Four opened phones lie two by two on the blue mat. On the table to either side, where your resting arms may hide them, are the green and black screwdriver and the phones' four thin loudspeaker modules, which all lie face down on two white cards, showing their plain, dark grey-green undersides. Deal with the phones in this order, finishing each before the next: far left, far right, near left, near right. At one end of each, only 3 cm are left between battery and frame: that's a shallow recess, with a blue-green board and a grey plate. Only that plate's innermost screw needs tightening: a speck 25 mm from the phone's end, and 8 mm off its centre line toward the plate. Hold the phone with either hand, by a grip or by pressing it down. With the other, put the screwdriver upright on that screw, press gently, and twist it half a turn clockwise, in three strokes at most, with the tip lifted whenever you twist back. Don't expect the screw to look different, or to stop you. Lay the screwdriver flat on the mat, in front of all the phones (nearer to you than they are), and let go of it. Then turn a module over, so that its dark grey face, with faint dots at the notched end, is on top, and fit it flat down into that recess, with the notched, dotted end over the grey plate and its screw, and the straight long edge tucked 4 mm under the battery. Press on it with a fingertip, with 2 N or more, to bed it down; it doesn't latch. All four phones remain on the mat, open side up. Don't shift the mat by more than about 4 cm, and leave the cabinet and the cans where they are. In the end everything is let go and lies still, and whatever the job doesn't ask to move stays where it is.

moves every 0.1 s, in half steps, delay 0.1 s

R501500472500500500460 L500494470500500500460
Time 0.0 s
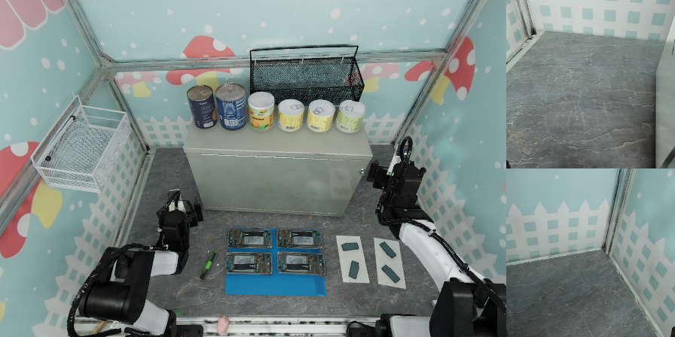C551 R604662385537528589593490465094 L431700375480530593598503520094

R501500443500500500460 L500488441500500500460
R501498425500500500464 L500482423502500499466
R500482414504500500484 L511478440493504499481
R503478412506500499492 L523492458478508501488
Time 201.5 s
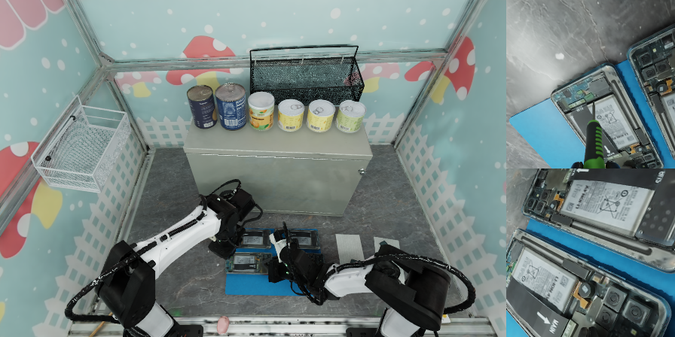C551 R501721330434564541576554537000 L476702331499600500552501585012

R504504498 L503506505
R502504499 L502506508
R504504498 L500506509
R502504499 L502506508
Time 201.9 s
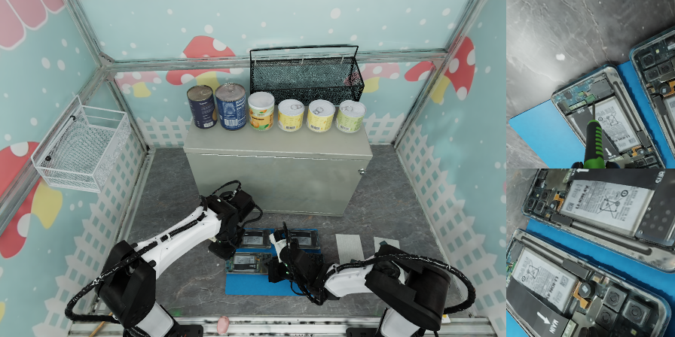C551 R501721330434564541576554537000 L476702331499600500552501585012

R502504499 L501508506
R501504497 L501508506
R502504499 L500508504
R502504499 L501506506
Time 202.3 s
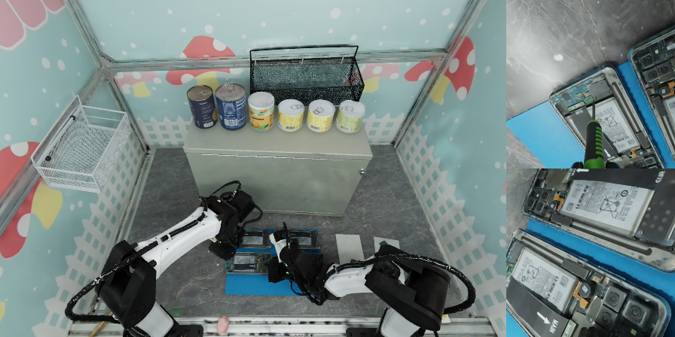C551 R501721330435564541576554537000 L476703331500600500552500585012

R502504499 L500504504
R502504499 L500504504
R502504499 L500504504
R502504499 L500504504
R502504499 L499502503
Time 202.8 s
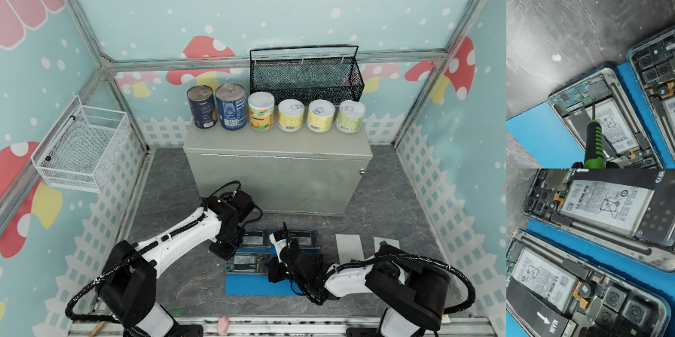C551 R501721330435564541576554537000 L477703331500600500552500585012

R502504499
R502504499
R502504499 L500508500498502501490
R502504499 L499512498495502503490
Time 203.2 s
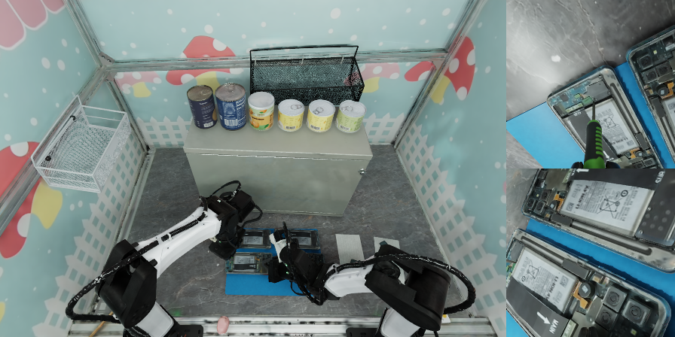C551 R501721330435564541576554537000 L477703332500600500552500585012

R502504499 L499512498
R502504499 L499512498
R503504501 L499512498
R503504501 L499512498496538502490
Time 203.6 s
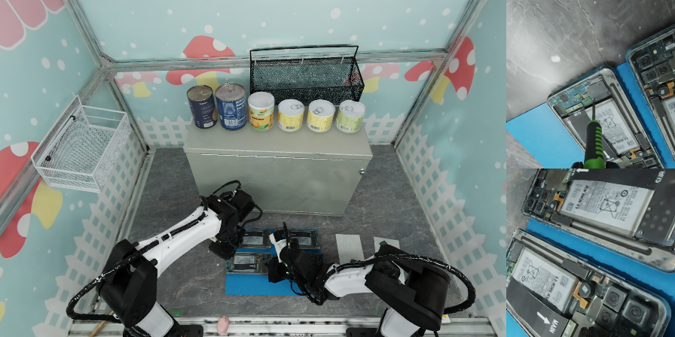C551 R501721330435564541576554537000 L477703332500600500553500585012

R502504499 L499512498496576502490
R501504497 L499512498497608504490
R502504499 L498512496497624504490
R502504499 L498512496497632504490
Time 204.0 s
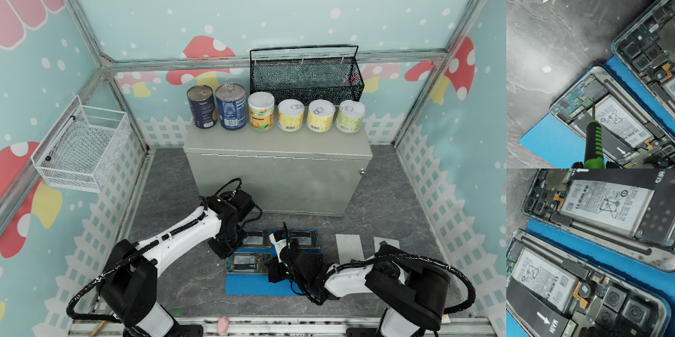C551 R501721330435564541576554537000 L477703331500600500578500563012

R502504499 L498512496496636502490
R502504499 L498512496496638502490
R502502499 L498512496496640502490
R502504499 L498512496499640503490
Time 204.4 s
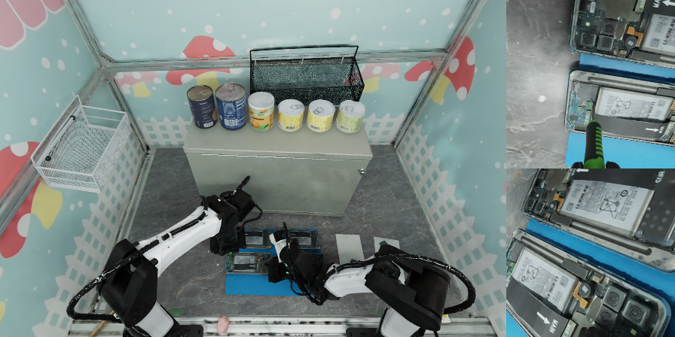C551 R501721330435564541576554537000 L477703331500600500600500503012

R502504499 L498512496499640503490
R502504499 L496512497497602504490
L495512496497564504490
R502504499 L495512496497532504490
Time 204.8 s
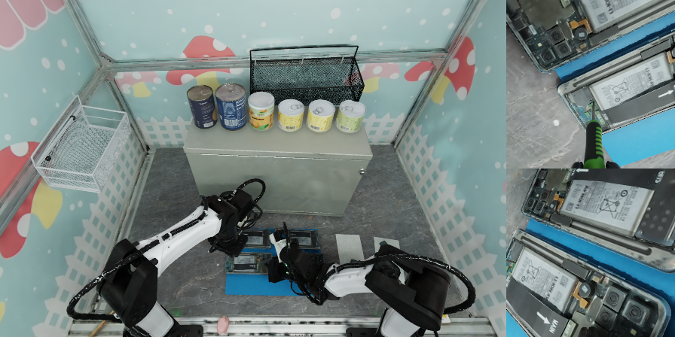C551 R501721330435564541576554537000 L476703331500600500585500448012

R502504499 L495512496497516504490
R502504499 L495512496497508504490
R502504499 L495514496497504504490
R502504499 L495512496
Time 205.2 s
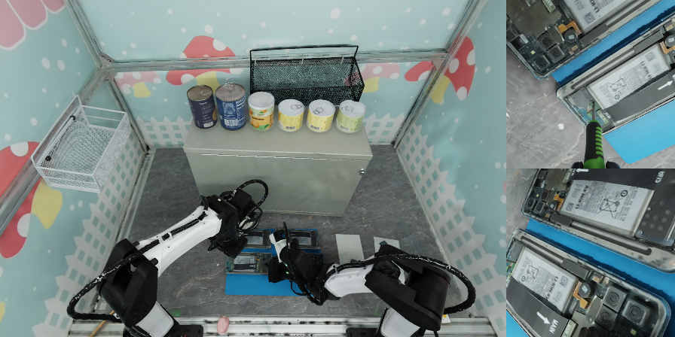C551 R501721330435564541576554537000 L476703331500600500579500439012

R502504499 L494512494
R502504499 L494512494497538504490
L494512494497576504490
R502504499 L494512494497608504490
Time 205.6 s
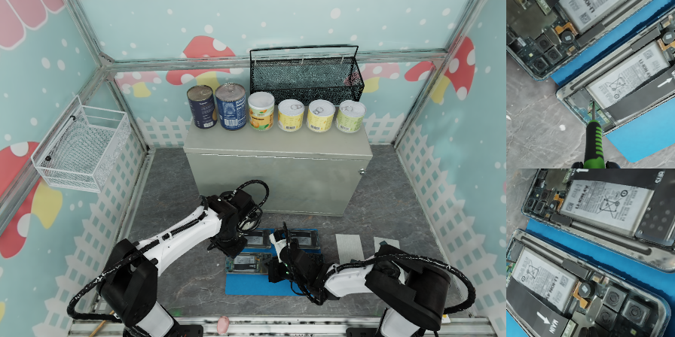C551 R501721330435564541576554537000 L476703330500600500574500432012

R502504499 L494512494497624504490
R502504499 L494512494497632504490
R502504499 L495512496497636504490
R502504499 L495512496497636504490
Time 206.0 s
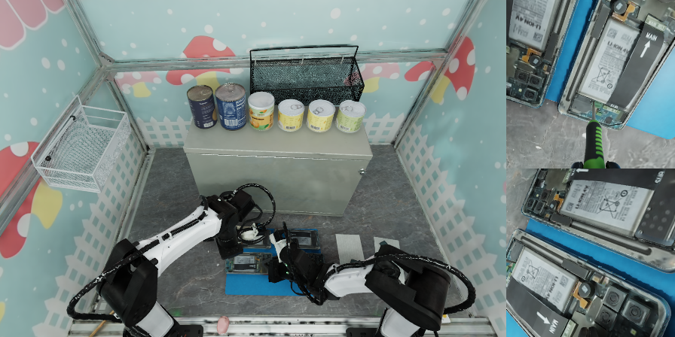C551 R501721330435564541576554537000 L476703330500600500525500403012

R502504499 L495512496497638504490
R502504499 L495512496499638503490
R502504499 L496512497499638503490
L496512497499600503490
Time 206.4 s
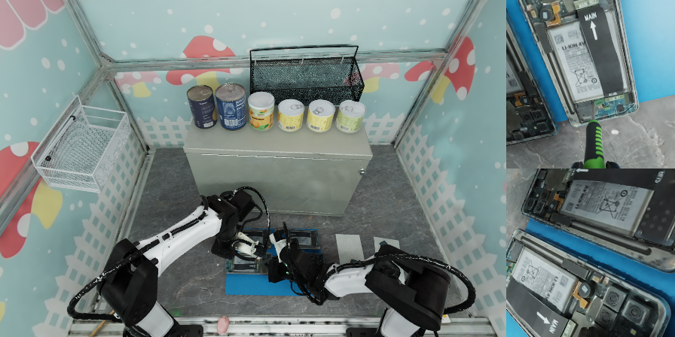C551 R501721330435564541576554537000 L475703331500600500460500408012

R502504499 L496512497497562504490
R502504499 L496512497497532504490
R502504499 L497512499499516503490
R502504499 L499512498499506503490
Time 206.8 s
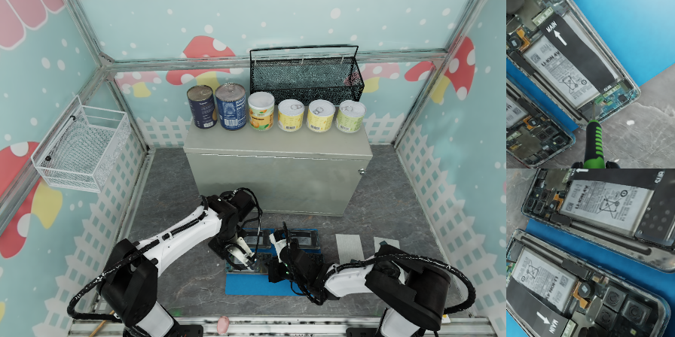C551 R501721330435564541576554537000 L475703331500600500432500426012

R502504499 L497512499
R502504499 L497512499
R502504499 L499512498
R503486501499500498509 L499512498499500503509
R502470499 L499512498
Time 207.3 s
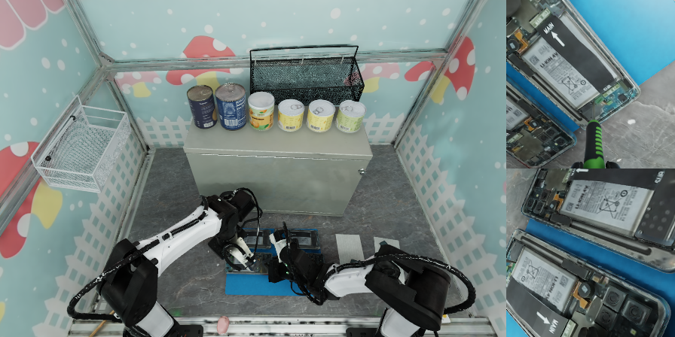C551 R501721330435564541576554537000 L475703331500600500431500428012

R502460499 L498482496
R492448502 L500452496
R481438508503498510500 L501430493
R474424511506496515500 L508408489499496498500
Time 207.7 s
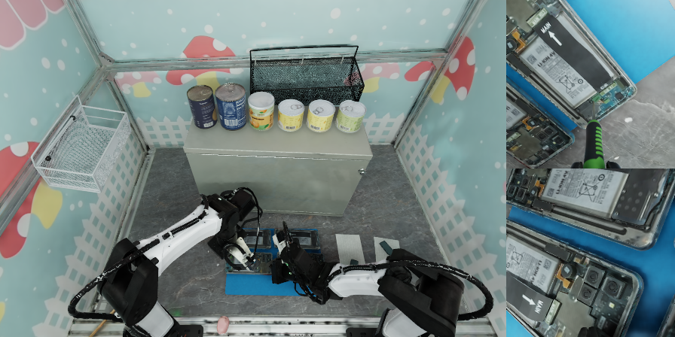C551 R506721328441571539581549533000 L475702331499600499431498428013

R472410515509496520500 L513402477497492495500
R476402519515494519500 L524422456493482486500
R483398523520494517500 L536442440487472475500
R492404523521492514500 L548462427484464465500
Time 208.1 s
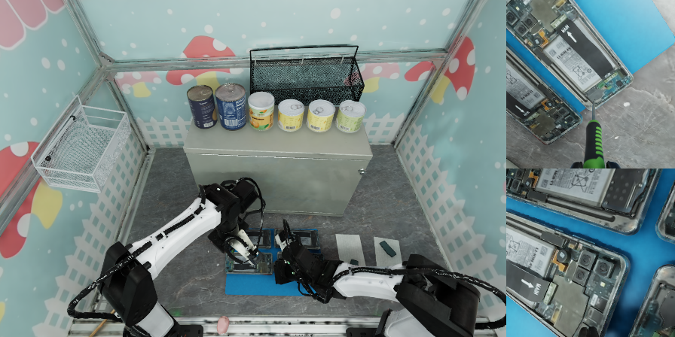C551 R509718326444574537583546533000 L478691330501600498433499426013

R498412522522492511500 L557468424486460460500
R502416521523490508500 L565476422484458457500
R506418520523490508500 L575476429486456453500
R509420520524490508500 L581476439486454453500
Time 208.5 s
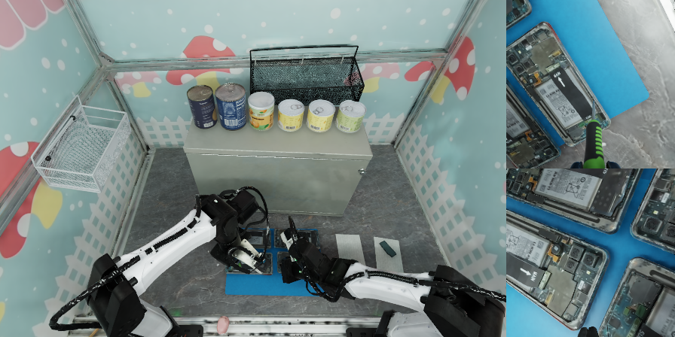C551 R515713326448576539584539536000 L483690318514599492445501416013

R509422520524490508500 L586474445487454450500
R509426518523490506500 L594476464486452448500
R511430517522490504500 L600480479486452448500
R514430518522490504500 L608480495487454446500
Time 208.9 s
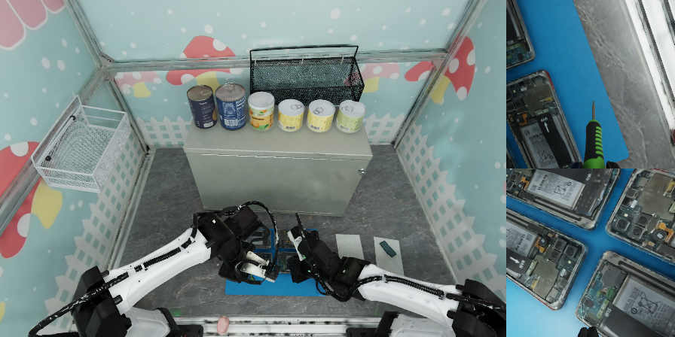C551 R522709326452577541586532541000 L492693309531595490463502407013

R514430518522490504500 L616480505489454445500
R512428519522490504500 L613480508490456442500
R512426519523490506500 L613478513492456441500
R511426521523490506500 L596492515493466449500
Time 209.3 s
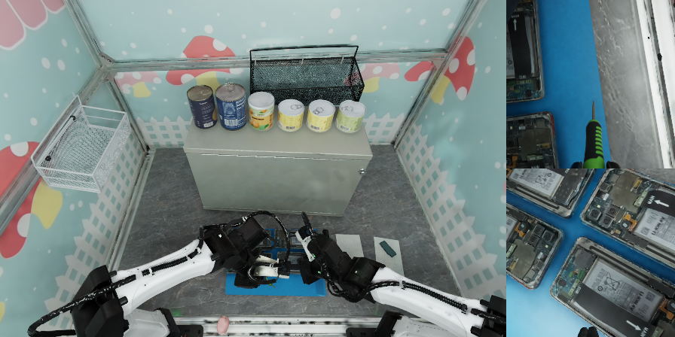C551 R529706325457580542587523544000 L503699308546588493484500401013

R510422524524490508500 L584502514497476456500
R509422522525488505500 L567518515501486463500
R509420525525488505500 L552532513503494471500
R508420523526488507500 L536530513504498473500
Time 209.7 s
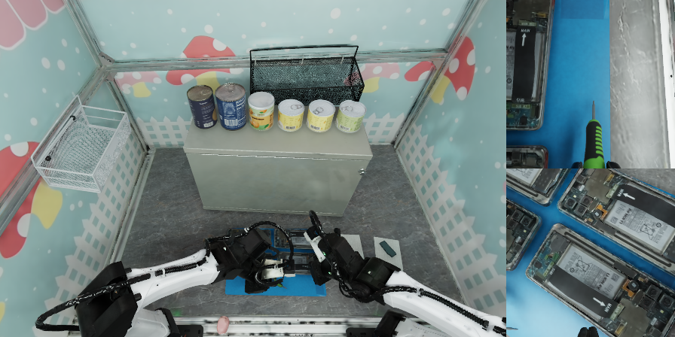C551 R537703324462582544587514548000 L509708308555583497496498400013

R510422524526490507500 L526524516505498475500
R512422523525490505500 L511524512505498479509
R510422524525490505500 L507518512506500481500
R498428526525490509500 L514500513506500481500
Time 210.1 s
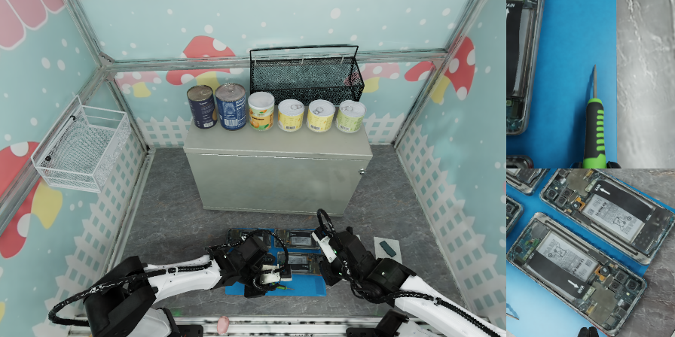C551 R544699324467583546586506551000 L507718308558582497498498400013

R495432525525490509500 L519492515506502481500
R493434526523492510500 L521488514506502481500
R492432527524492512500 L519490510506502481500
R486430530524494515500 L520488508507502483500
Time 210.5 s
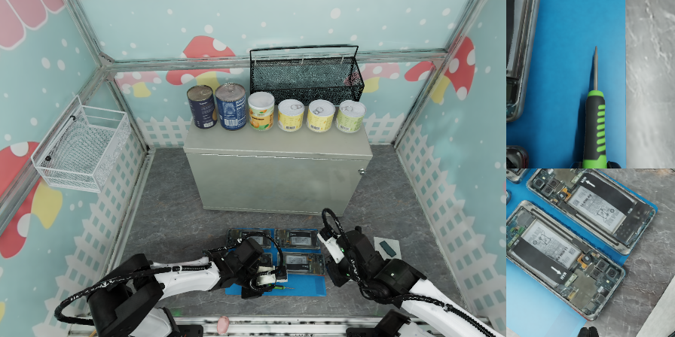C551 R549698323470583547585500553000 L505722309558581498499498400013

R477434530523494517500 L521486509505504484500
R471436531522494520500 L523486510505504484500
R468438533522496520500 L521488509505502484500
R466438534523496522500 L520490508505502484500
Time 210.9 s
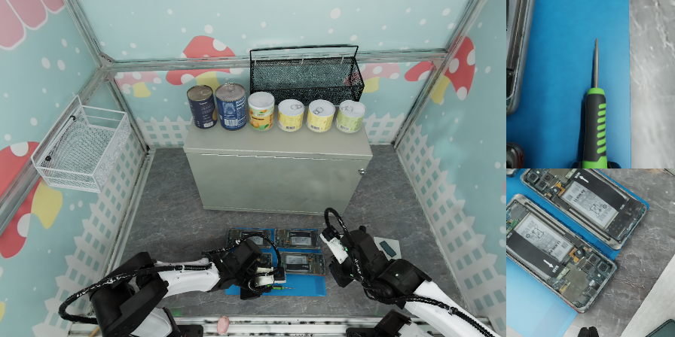C551 R551697323472584547584498554000 L505724309559581498498499400013

R466438534523496522500 L516492505504502486500
R464438535523496522500 L514492504502502490500
R468442533520498521500 L513492502503502492500
R472456528517498518500 L511492503501502493500
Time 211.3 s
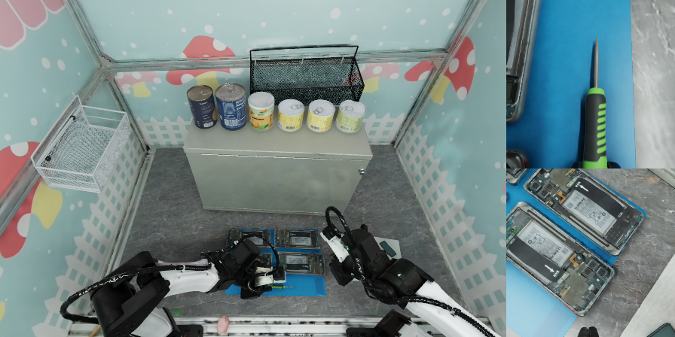C551 R550694324470582549584498555000 L506724309562578499497500400013

R477470521513498516500 L511492503501500493500
R482482514510498511500 L510492502501500493500
R487488509506500508500 L510492502
R494496506 L510492502
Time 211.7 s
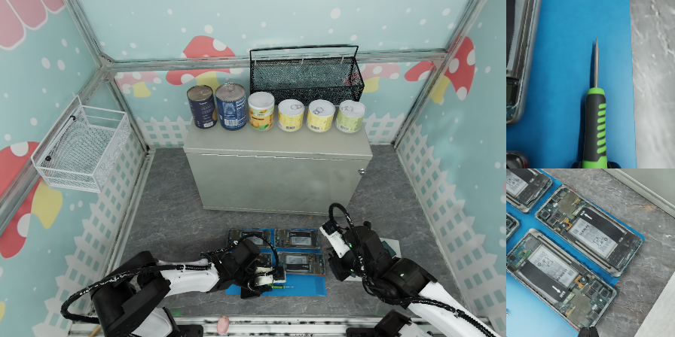C551 R548689327465577554583499555000 L506724310563578499497500400013

L510492502
R499504498 L508492503
R501506497 L505494502
R503506496 L505494502
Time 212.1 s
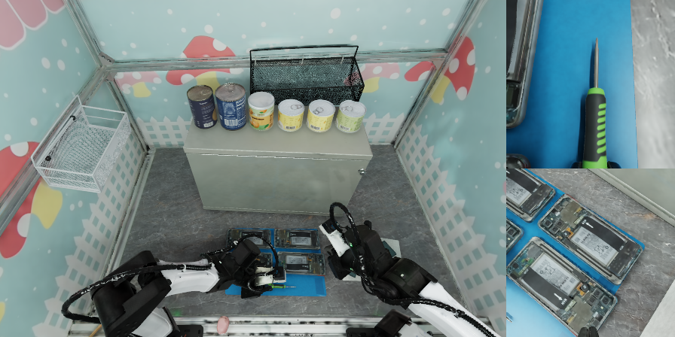C551 R547688327463575555583500555000 L506724310563577499497501400013

R504506498 L505494502
R503506496 L505494502
R503506496 L505494502
R504506498 L504494500
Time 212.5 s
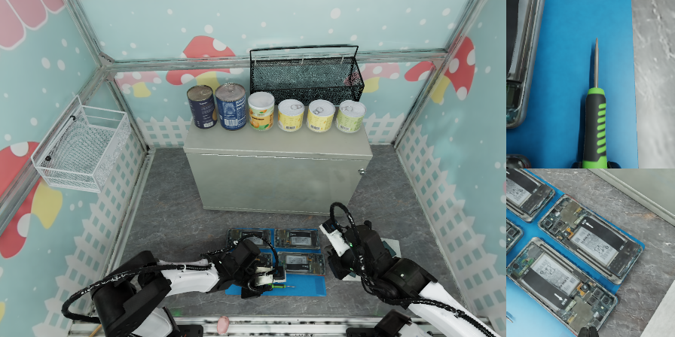C551 R547688327463575555583500555000 L506724310564577499498501400013

R504506498 L504494500
R504506498 L503496501
R501506497 L503496501
R504506498 L503496501
R504506498 L503496501
R504506498
R501504497
hold
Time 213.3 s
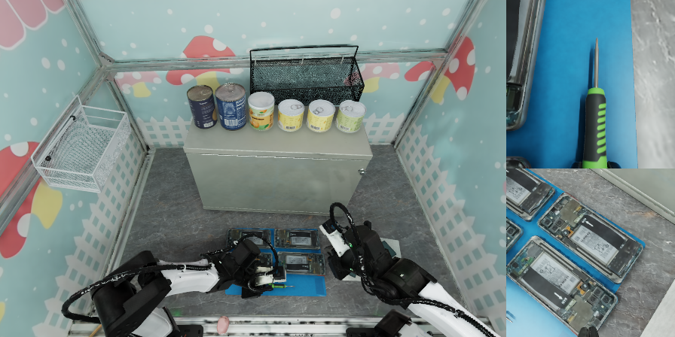C551 R547689327464575555584500555000 L507724310564577499498500400013

hold
hold
R502500499499500498490 L501498502500500500515
L501498502500500500515
L501496502500500500508
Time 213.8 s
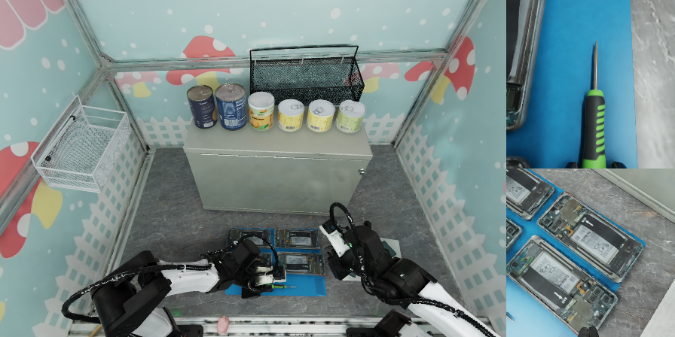C551 R547689327464576554584500555000 L507724310564577499497500400023

hold
hold
hold
R528504510495500496540 L493476499
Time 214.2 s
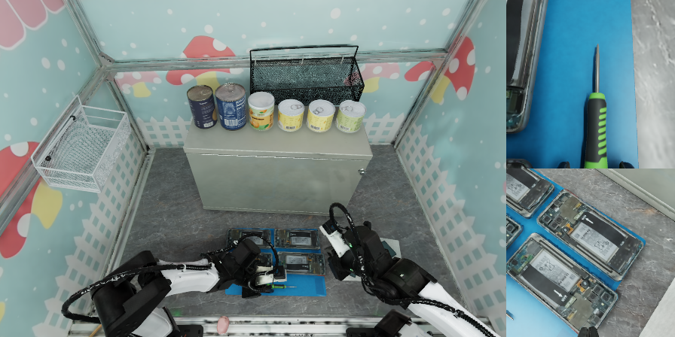C551 R547689327464576554584500555000 L507723310565576499497501400027

R556510516486502491540 L484454499
R568514518483500489532 L481440499
R566510513479494491508 L473440501501498502500
R559508509480488492500 L465452498
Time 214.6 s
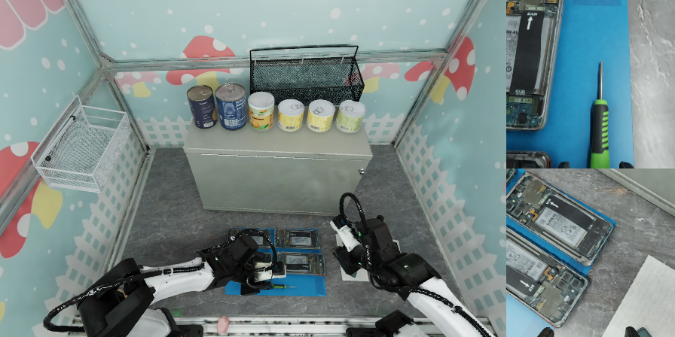C551 R558692330473582551588499548044 L507715311567575501498502400027

R557506509480486492500 L460464496497496506500
R557508509480484492500 L454468504496490502500
R559506509478484493500 L449470507497484499500
R559506509481486494500 L451474510496482497500
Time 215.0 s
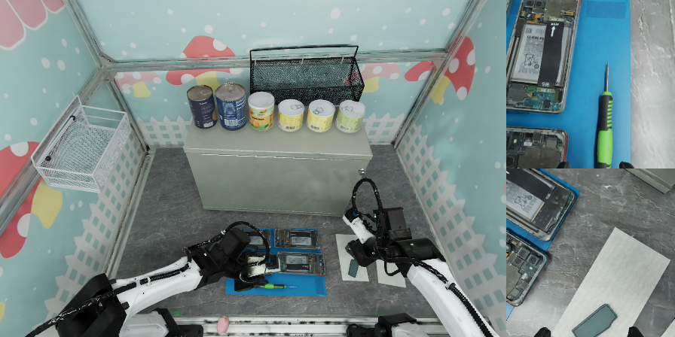C551 R571696334480589541589499546045 L502706313567574504503503400027

R559508509480488492500 L447482507496480497500
R561510508478488493500 L445492507494478497500
R559508509478490493500 L444498505492478497500
R565510511478490493500 L446496508492478497500
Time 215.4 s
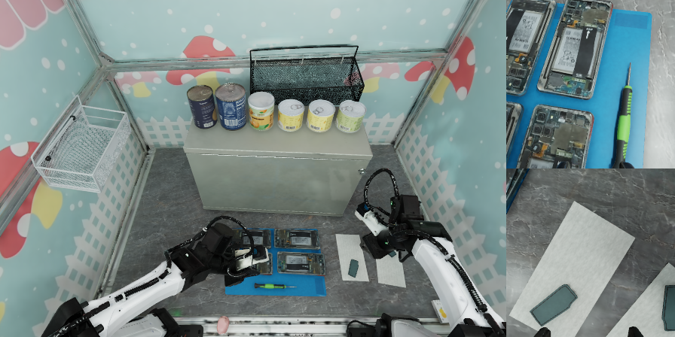C551 R583698337485594530589500546045 L495699317570570514514506401027

R568510509477492492500 L447494510491476496500
R570512508477494490500 L447496507491478496500
R571518506476494488500 L446496506493478495500
R564520502476494488500 L451496506493480495500
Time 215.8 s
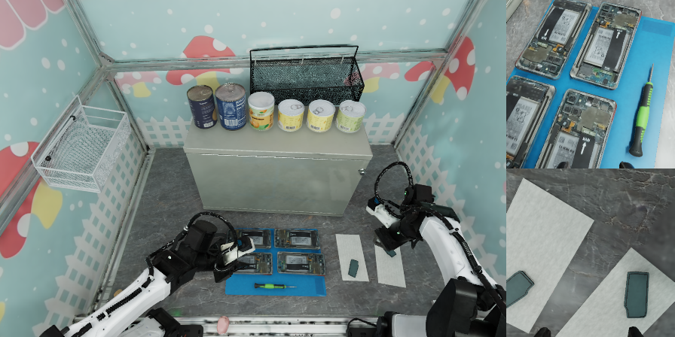C551 R595701341489597520589500546045 L487694321571566524527506404027

R558520499477496490500 L454500504491482496500
R543514495480496492500 L468506499490486498500
R530516493483496493500 L474508498490488498500
R520520491483498493500 L477506499492490497500
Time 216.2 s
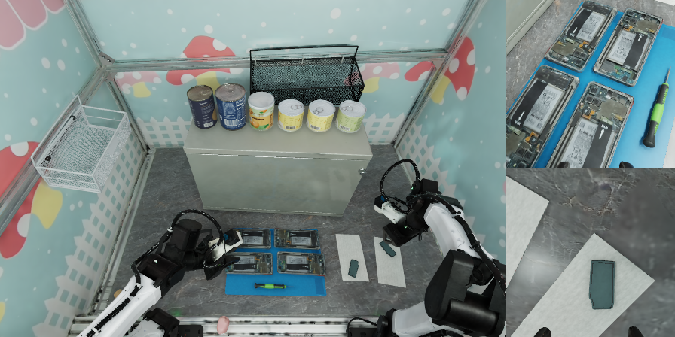C551 R605704343495599512589499546045 L481691323571563531537505407027

R515522490484498495500 L474502502494488497500
R513520491485500497500 L479504502495490498500
R512516493487500498500 L484504499495492498500
R512512496489500497500 L486504499495494498500
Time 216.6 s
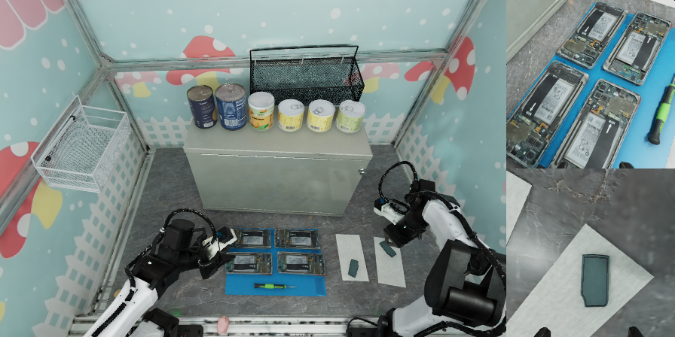C551 R607708342498600505589499546045 L478689324570562535542503410027

R512512496489500497500 L487502500496494497500
R512514498491500496500 L486500503496494497500
R510512497492500497500 L489502501496496497500
R507506496493500499500 L493504499
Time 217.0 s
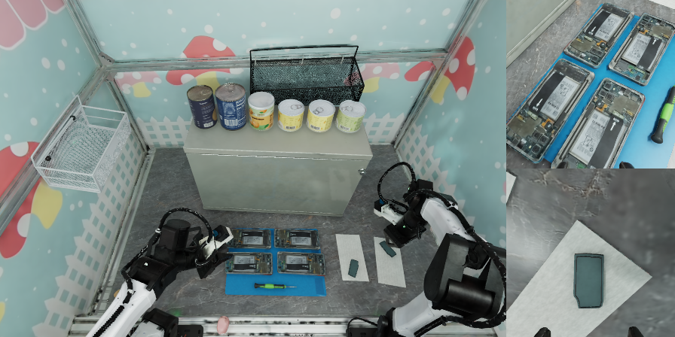C551 R608711343500600502589499546045 L476689325570561537546502411027

R504502495 L496504497
R503500496 L499504498
R502500495 L499504498
R502500495 L499504498
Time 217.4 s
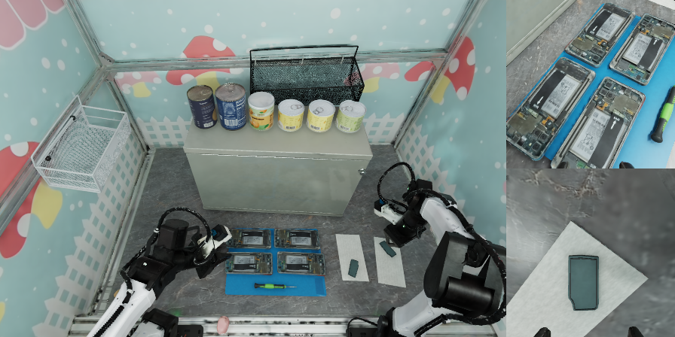C551 R609711343501600502589498546045 L475689325570561537546501411027

R499500494 L499504498
R498500492 L499504498
R497500490
R498500492
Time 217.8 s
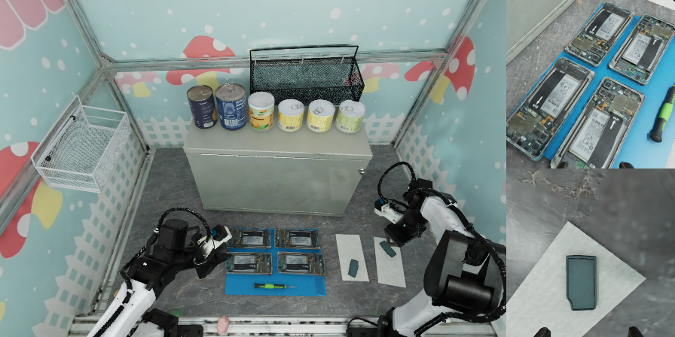C551 R609711343501600501589499546045 L475689325570561537546501411027

R498500496
hold
hold
hold
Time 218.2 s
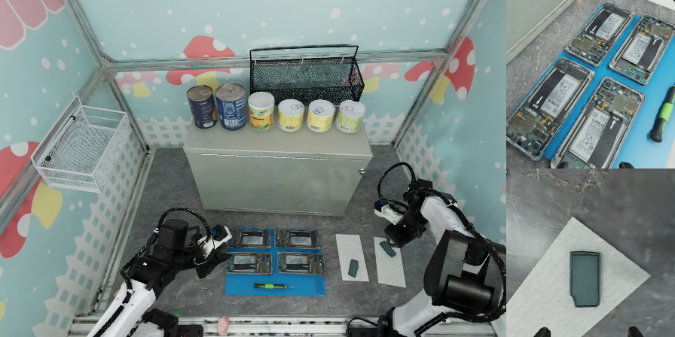C551 R609711342500600499589500546045 L475689325570561537546501411027

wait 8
R498522501
R496540502500498500500
R496552500
R494552497500496500500
